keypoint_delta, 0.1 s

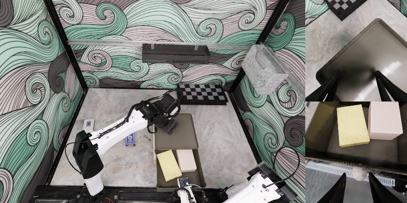R 128 709 117, -13 79 60, 98 1 20, 49. L 89 657 430, 36 85 39, 74 0 -68, 77. Camera 877, 2 75 66, 100 -2 0

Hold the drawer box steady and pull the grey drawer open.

R505490499494494505503492509 L500506498495505489490505497
